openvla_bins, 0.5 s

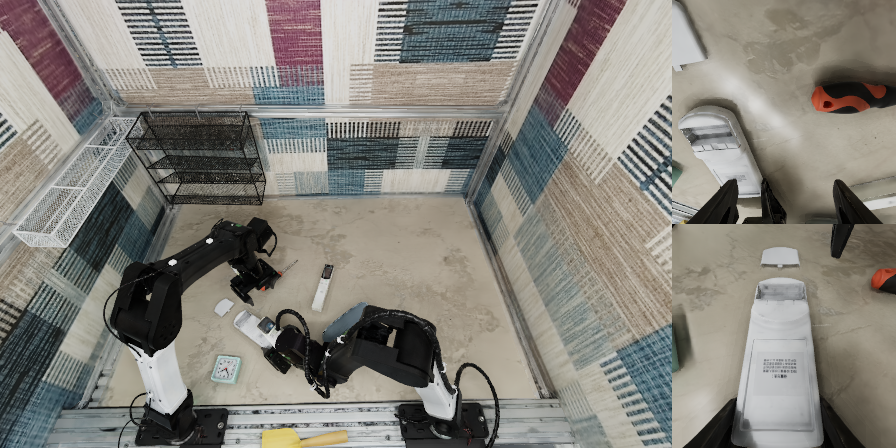R -175 323 871, -68 0 73, 56 -64 53, 54. L -213 197 898, 10 71 69, 68 -56 48, 68. Camera 890, -1 -64 -77

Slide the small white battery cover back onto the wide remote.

128 128 128 128 128 128 100 86 136 128 131 112 121 188
